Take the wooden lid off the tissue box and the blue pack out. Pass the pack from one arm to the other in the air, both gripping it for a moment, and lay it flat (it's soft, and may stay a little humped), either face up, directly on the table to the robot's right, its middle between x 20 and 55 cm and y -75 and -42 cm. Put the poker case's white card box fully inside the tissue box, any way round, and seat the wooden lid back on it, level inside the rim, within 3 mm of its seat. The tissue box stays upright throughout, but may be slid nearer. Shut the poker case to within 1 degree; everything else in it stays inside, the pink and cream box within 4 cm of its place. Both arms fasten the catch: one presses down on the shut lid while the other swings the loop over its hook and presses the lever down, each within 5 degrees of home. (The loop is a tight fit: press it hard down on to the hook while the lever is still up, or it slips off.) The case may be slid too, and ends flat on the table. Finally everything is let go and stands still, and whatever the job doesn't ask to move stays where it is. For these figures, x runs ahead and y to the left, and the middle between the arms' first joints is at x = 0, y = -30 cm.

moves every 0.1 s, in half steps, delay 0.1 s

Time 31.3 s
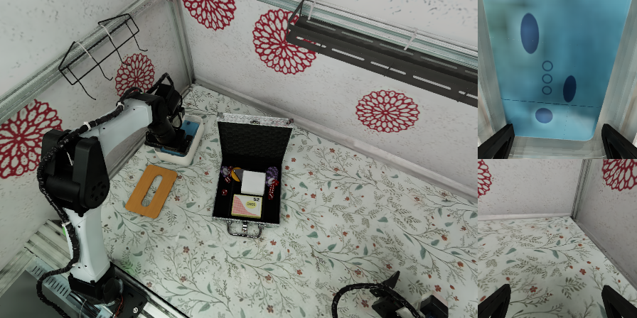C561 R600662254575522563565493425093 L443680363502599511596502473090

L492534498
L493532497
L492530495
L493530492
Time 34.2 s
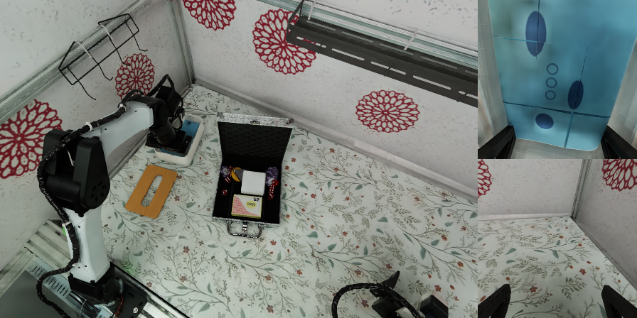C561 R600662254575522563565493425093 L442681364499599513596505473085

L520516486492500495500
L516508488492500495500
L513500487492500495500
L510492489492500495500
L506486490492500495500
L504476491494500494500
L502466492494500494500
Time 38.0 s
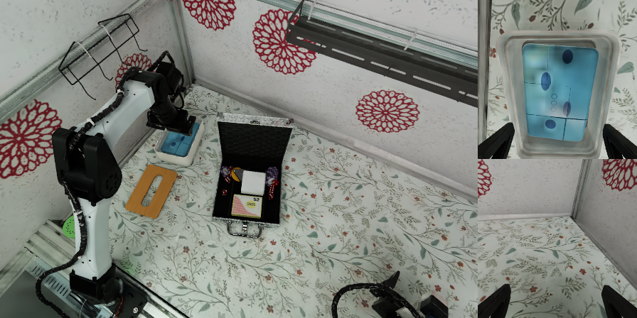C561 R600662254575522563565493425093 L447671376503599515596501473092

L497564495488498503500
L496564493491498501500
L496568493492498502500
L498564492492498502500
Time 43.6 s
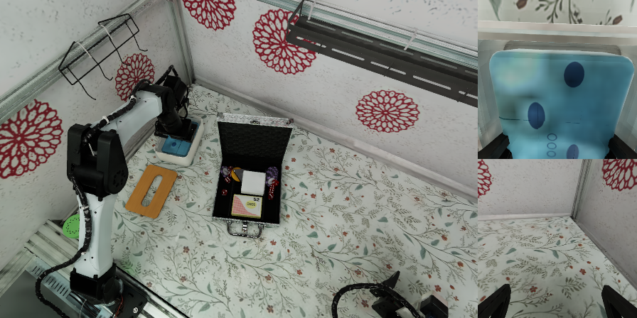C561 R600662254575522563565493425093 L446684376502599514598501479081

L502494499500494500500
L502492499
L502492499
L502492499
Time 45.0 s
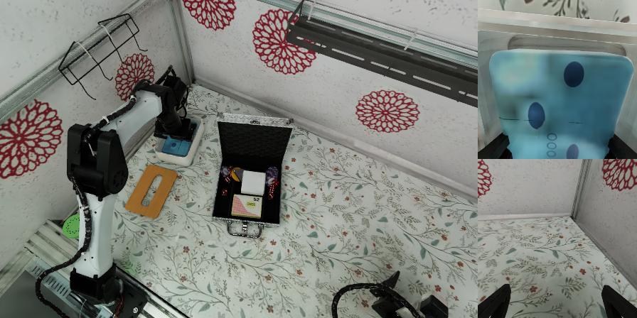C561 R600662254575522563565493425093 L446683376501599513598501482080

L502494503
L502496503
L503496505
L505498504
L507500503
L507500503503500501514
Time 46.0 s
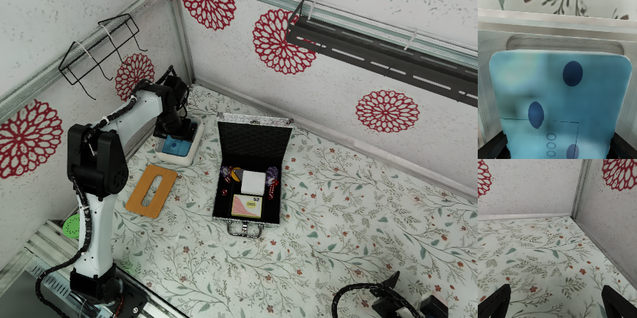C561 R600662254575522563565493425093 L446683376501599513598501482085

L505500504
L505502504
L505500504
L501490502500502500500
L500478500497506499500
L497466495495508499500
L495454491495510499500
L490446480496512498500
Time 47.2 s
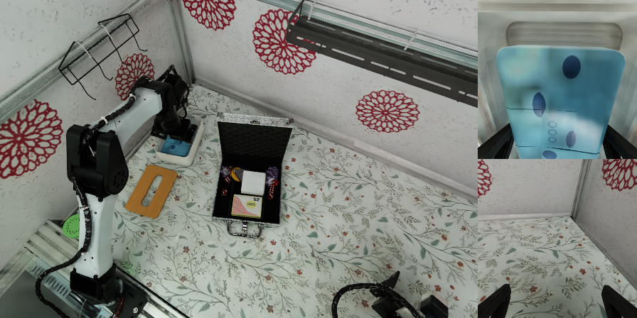C561 R600662254575522563565493425093 L445680370499600507597503477091

L491452477508506493500
L495458484508504493500
L495462487508504493500
L495462487508504493500
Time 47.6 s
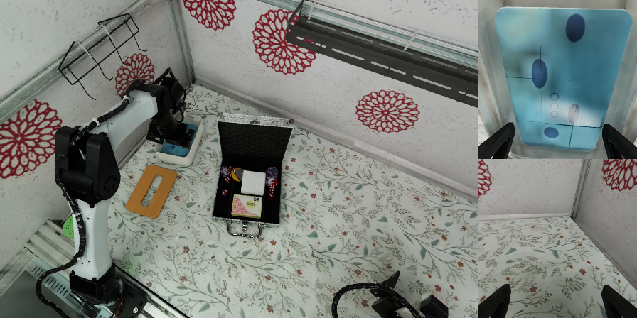C561 R600662254575522563565493425093 L443679366499600506597503476091

L495460484508504493500
L495458487508504493500
L496458493509504492500
L499460498509504492500
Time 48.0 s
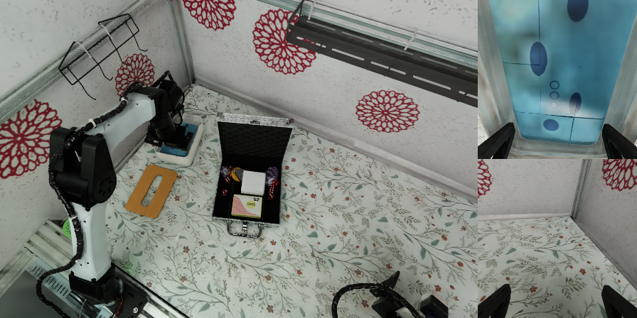C561 R600662254575522563565493425093 L443678364499600506597503476091

L500462500508504493500
L499462503508504493500
L498462501508504493500
L498462501508504493500
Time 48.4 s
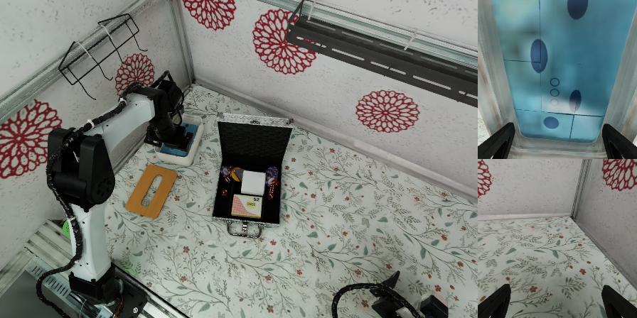C561 R600662254575522563565493425093 L443678364499600507597503476091

L498466501508504493500
L498478501504502495500
L500494500
L499508498
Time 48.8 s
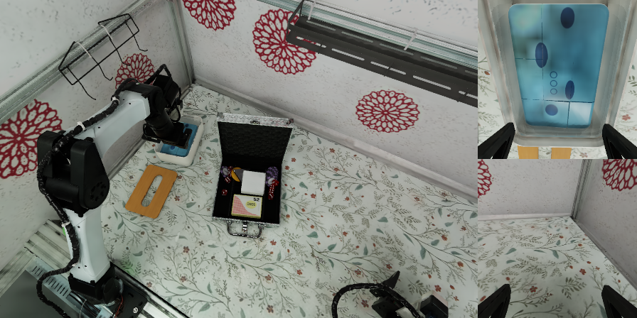C561 R600662254575522563565493425093 L443672364502599511597501474091

L497508499
L497508499
L495508499
L495508499
L497508499
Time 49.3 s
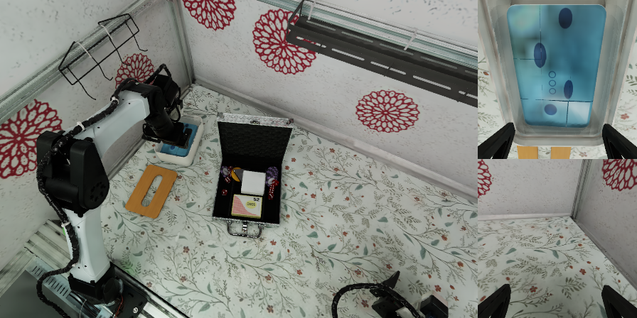C561 R600662254575522563565493425093 L443672364502599511597501474091

L499508498
L499508498
L499508498
L500514493
L499522487498496501500
L500530488
L501530495
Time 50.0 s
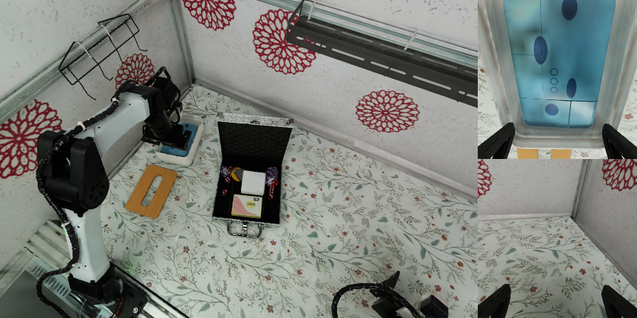C561 R600662254575522563565493425093 L442676361501600507597501474091

L505522509506496499500
L506522510508496498500
L506524510506496499500
L504528507
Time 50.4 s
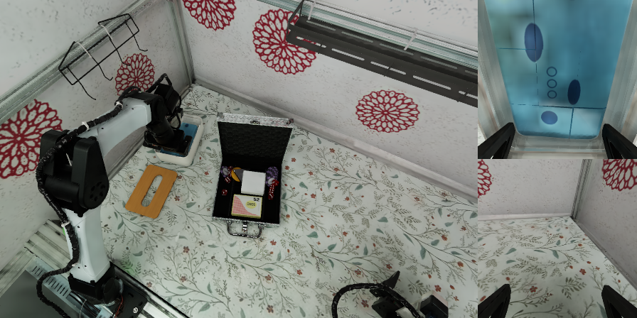C561 R600662254575522563565493425093 L442680361502600508597500474091

L504528507
L504532502
L502534499
L501530495
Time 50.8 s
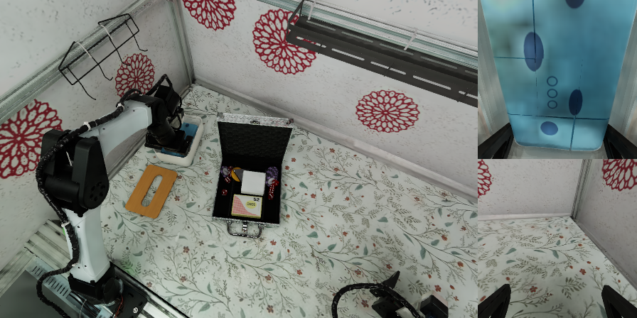C561 R600662254575522563565493425093 L443681363503599511597500475091

L500528493
L499528491
L499528491
L499534491
L499540491
L498542489
L500546488495498503494
L499548487495498503494
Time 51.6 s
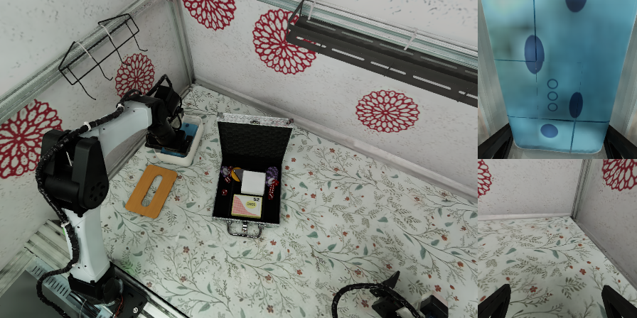C561 R600662254575522563565493425093 L443682363503599513597500475089

L500544488495500503500
L497538488493498504500
L498536485491498505500
L498534485490500503500
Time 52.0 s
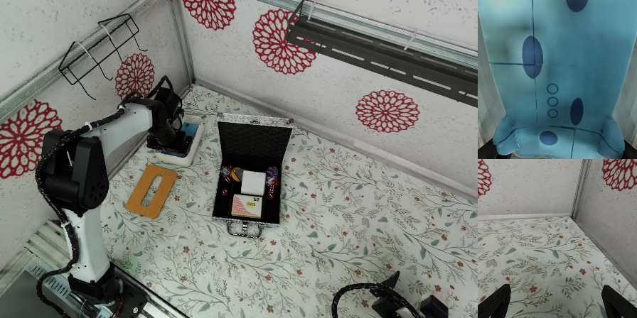C561 R600662254575522563565493425093 L443683364503599514597500475085

L498534485490498503500
L496534486490498503500
L498532485490498503500
L497532483490498503500
L497532483490498503500
L497532483490498503500
L497532483490498503500
L497532483490498503500
L497532483490498503500
L497532483490498503500
L497532483490498503500
L497532483490498503500
L497532483490498503500
L497532483490498503500
L497530483490498503500
L495526484490498503500
L494526482490498503500
L496526481490500503500
L498524485490500503495
L499522487490500503495
L498518489490500503491
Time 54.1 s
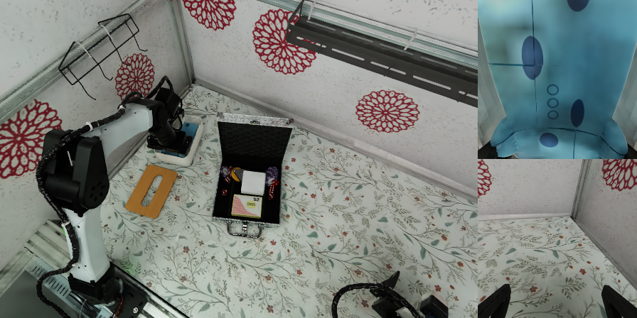C561 R600662254575522563565493425093 L443683364503599514597500475081

L498514489490500503492
L497514488490500503494
L498514485490500503495
L497502483490500503495
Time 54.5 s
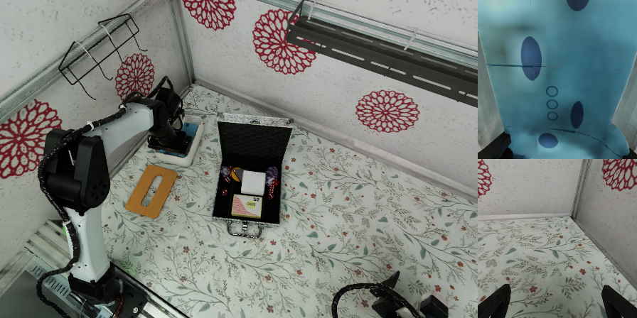C561 R600662254575522563565493425093 L443684364503599513597500475079

L496490481489500504505
L495478480489500504500
L495464480489500504500
L497444483490500503500
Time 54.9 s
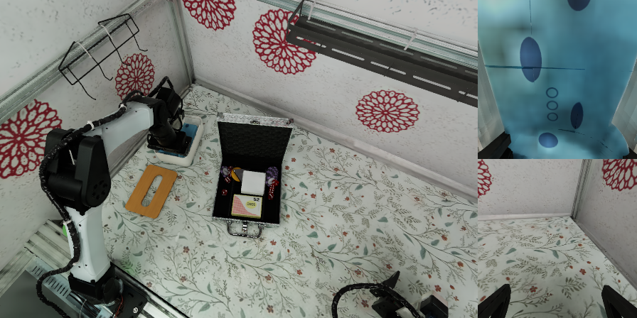C561 R600662254575522563565493425093 L443682362502600508597500475079

L498424489495500503500
L501404497501500502500
L503392501506498499500
L500378496517498497500
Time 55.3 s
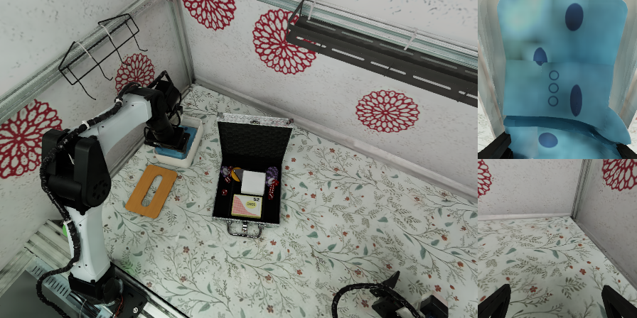C561 R600662254575522563565493425093 L442674362501600505597501475079

L498366489526498494500
L496352477533498492500
L492344470537498492500
L494364474533498492500
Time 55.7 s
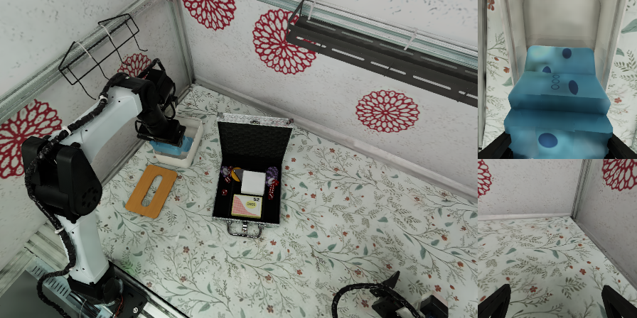C561 R600662254575522563565493425093 L441659359503599514597500475079

L497390479528498493500
L501426490521498497500
L501452495515498498500
L503460498513498499500
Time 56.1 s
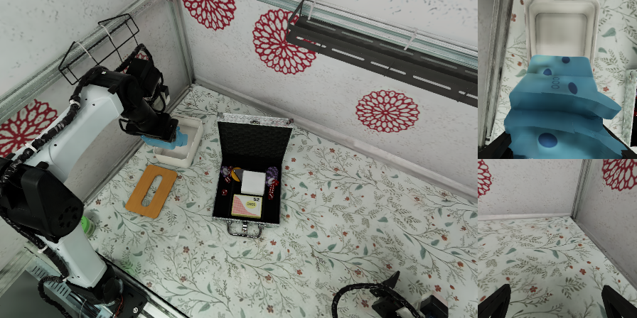C561 R600662254575522563565493425093 L440651356505598520597500476079

L504460500512498497500
L505458501515498498500
L505458504515500498500
L505460504514500496500
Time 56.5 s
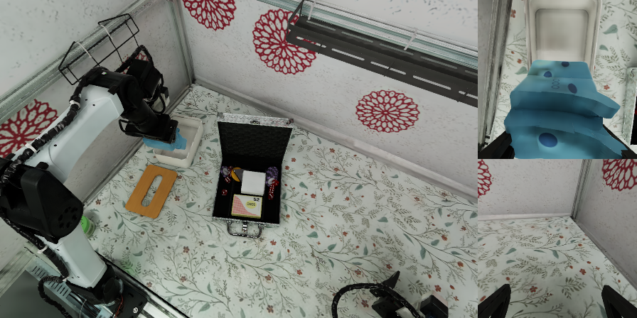C561 R600662254575522563565493425093 L441650355504598521597501476079

L503468505512500497500
L501482506508498498500
L502494508
L501502506
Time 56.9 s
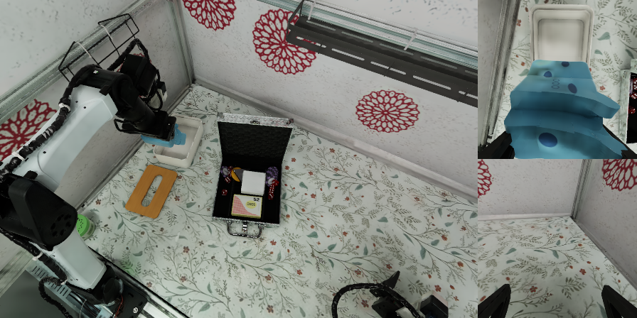C561 R600662254575522563565493425093 L441645355506596526597501477079

L503502505
L502502503
L502504503
L501504502
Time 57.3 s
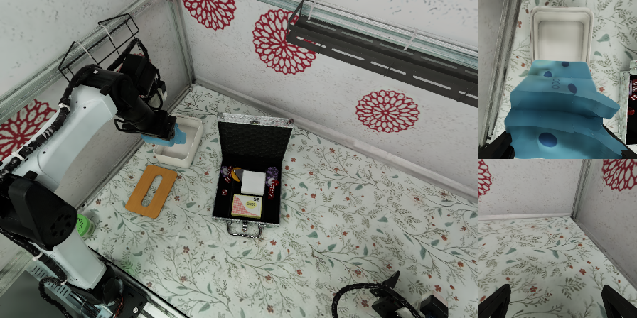C561 R600662254575522563565493425093 L441645356506596527597501477079

L501502502
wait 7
L500504500
L500504500
R480516498496496512500 L500504500
R459534497488492523500
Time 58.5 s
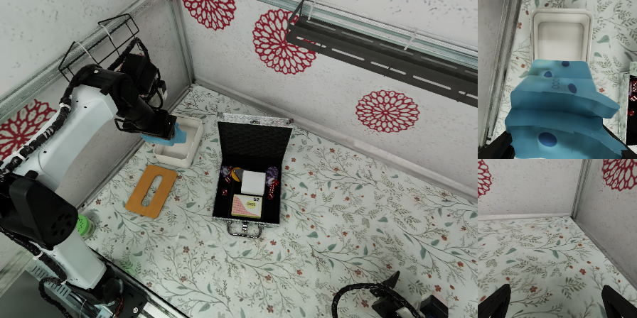C561 R599663254574524563566494425093 L441646356506596526597501477079

R432528496493488535500
R410524498498482543500
R427526495497486539500
R427530495499488540500
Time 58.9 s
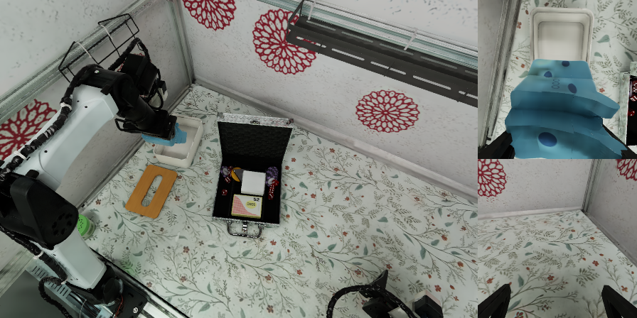C561 R589660256566529569571505430093 L441646356506596526597501477079

R422530498501486544500
R430520500501488537500
R429504503508488537500
R424500506510488540500
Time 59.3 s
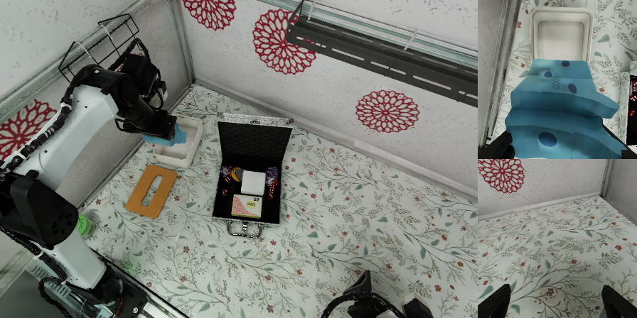C561 R579661256556537574574519435093 L441646356506596526597501477079

R434498507509488534500
R430486511513488537500
R427480514515488540500 L498500501
R434480514513488534500
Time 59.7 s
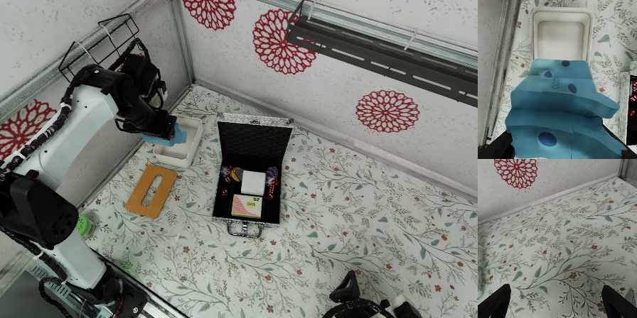C561 R566659258541541582574538444093 L441646356506596526597501477079

R432476515515488537495 L506500490501498502500
R427478514516486539495 L511498479502494503500
R434478514513488534500 L510500478502494503500
R429472514516486535500 L519500454502486503500
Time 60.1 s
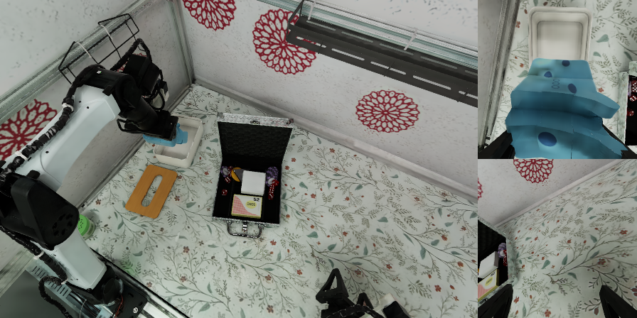C561 R557658259530540586571552451088 L443646355505597525597501477079

R426470516518486538500 L522494436504480502500
R434472514515488533500 L519484438505480501500
R437468515515488533500 L524480435507476500500
R439464515518490534500 L523484433505472501500
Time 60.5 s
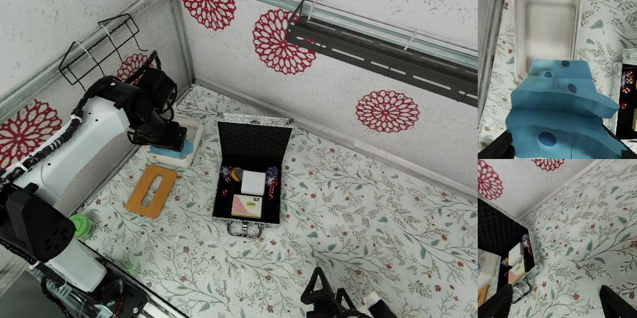C561 R547656261518540590564564458088 L449646346503597525598502482079

R432462515519488535500 L525494420502470503500
R428460515520486537500 L528496414502470503500
R429460517520486537500 L525496413502468503500
R429462517520486537500 L520496413502466503500
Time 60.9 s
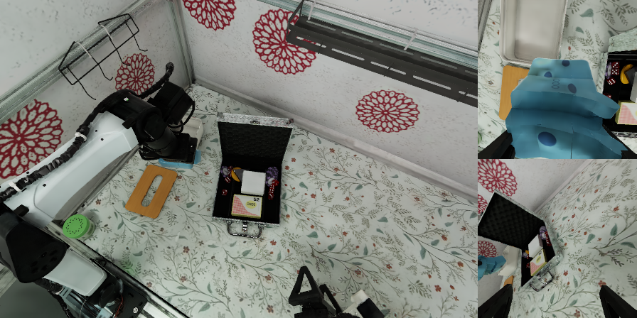C561 R537654262506536593556576467088 L457646334500597526600502492079

R448466515516490527500 L504496440502472503500
R448464515516490527500 L504498440500472504500
R445464514517490529500 L506498436498470504500
R434464514518486534500 L515500424496468505500
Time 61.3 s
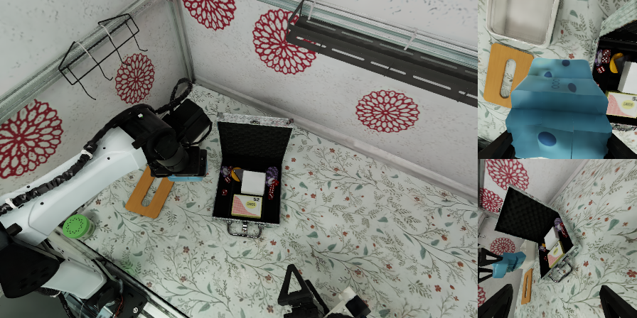C561 R528652263497531595547584474088 L463646325497597525600502502079

R449466512516490527500 L509500437498476504500
R449466512517490529500 L508498439496472505500
R443466510517488532500 L511498437495470503500
R432468510518486534500 L521496427493468504500
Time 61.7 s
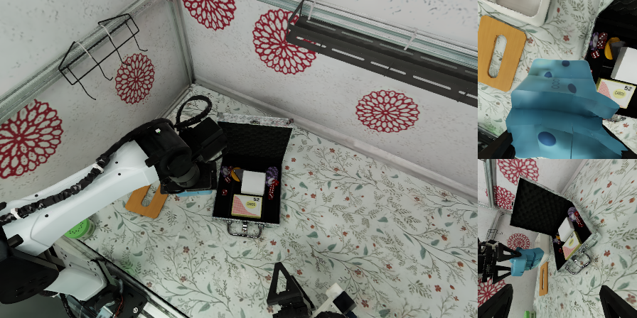C561 R520650265488525596537591481088 L469646315496597522599502512078

R450470506514490527500 L516496444495476503500
R450468509516490527495 L518500448493472504500
R449464512518488531495 L522506443490470506500
R437468515518486534500 L531506435489468504500
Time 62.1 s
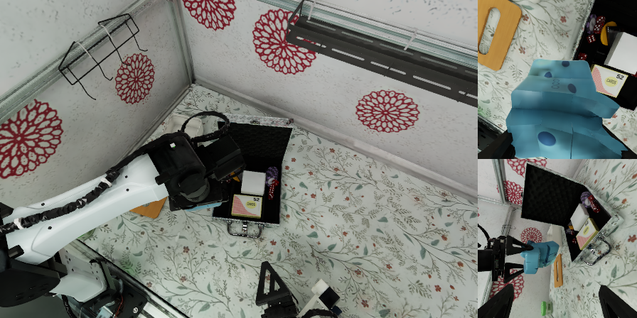C561 R512649266479519596527596487084 L475645306495598520598501521078

R452468510516490527500 L520506444490476503500
R449460516514486527500 L511506452491476505500
R450454521514484527500 L505504457491478505500
R444462524510482524500 L510504462492480507500
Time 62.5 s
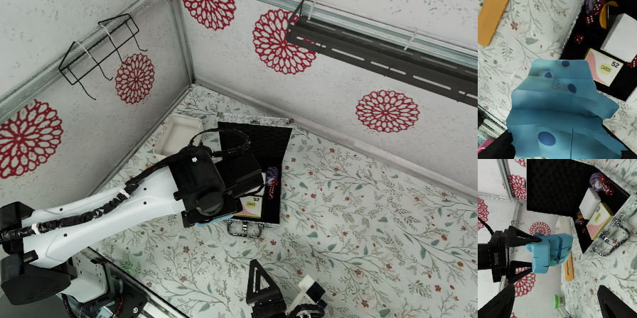C561 R506648268473513595516598491084 L482645299495599516595499530078

R447470520508480521500 L509506460492484507500
R453474514507482519500 L503504466492484507500
R466476509506486515500 L491504477493486509500
R471480510504490511500 L489504481495488508500
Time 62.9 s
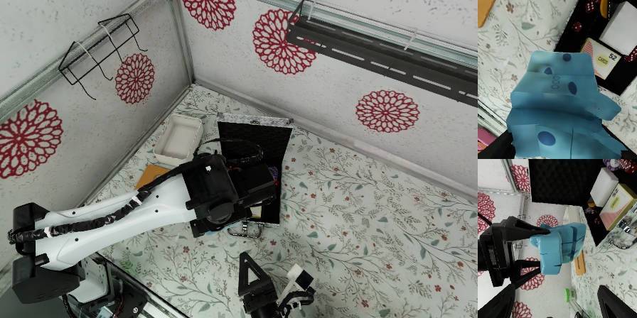C561 R500647271465510593509599492084 L486645294496599514594499535078

R474486511503492510500 L488504484496490509500
R475490513502494508500 L491504482498492508500
R475494513500494507500 L494504482498494508500
R477494512500494507500 L492506484497494507500
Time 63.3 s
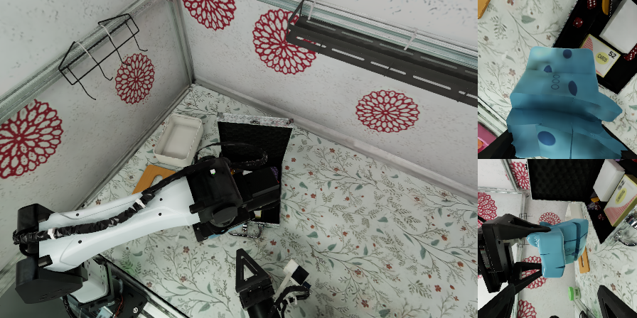C561 R498647273464510593505599492084 L488645292496599514592498538078

R477492512501494506500 L492506486497494507500
R482494509500494504500 L488506488496494509500
R484492505502494503500 L488504491498496508500
R488488503502496503500 L484504493496496509500
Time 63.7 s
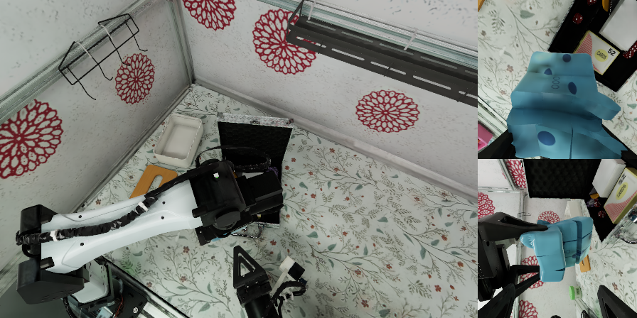C561 R496648274463510592504599491084 L489645291496599514592498540078

R488490503 L481504492496498509500
R490490503 L481504495496498509500
R490490503 L481504495496498509500
R489492502 L483504494498498508500
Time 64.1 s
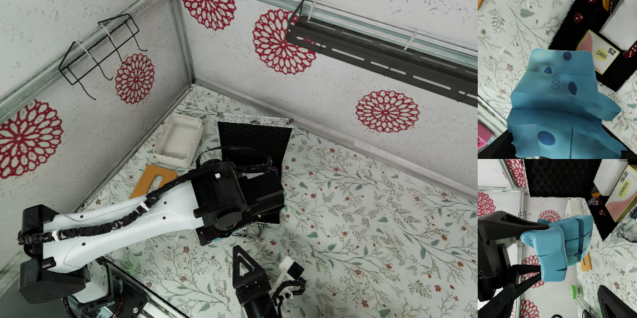C561 R496647274462509592503600491084 L488645291495599513591500540078

R493496500 L486504497499498505500
R496500500 L492504498
L495504499
L496504500
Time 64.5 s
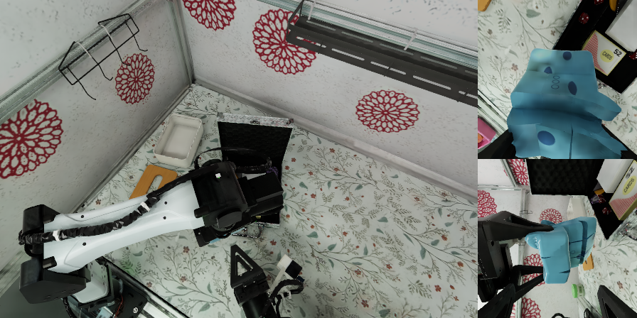C561 R495647274461509592503600491084 L487645291493599513591501541078

L496504500
L496504500
hold
hold
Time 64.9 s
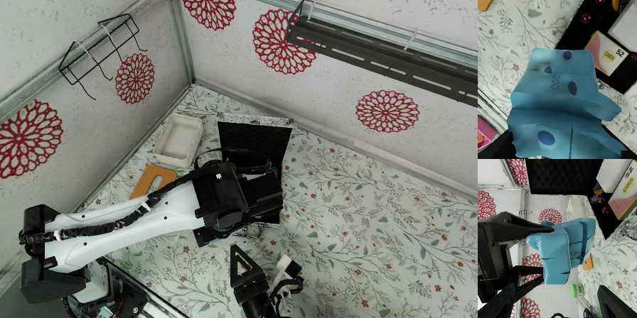C561 R495647274461509592503600491084 L487646290492599512591502541078

hold
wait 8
R494500513
R487502529
R478506548
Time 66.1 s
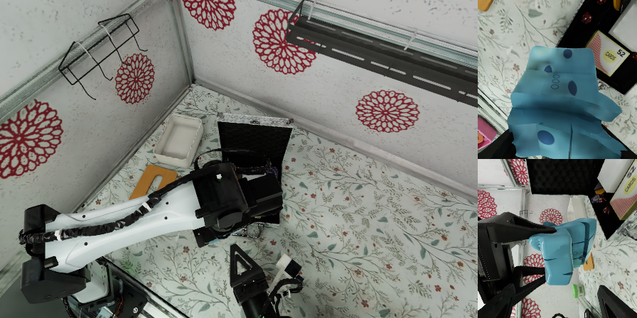C561 R494646276461509592503600492084 L487646290492599512591502541078

R475508552
R479508547
R487506540
R493508535
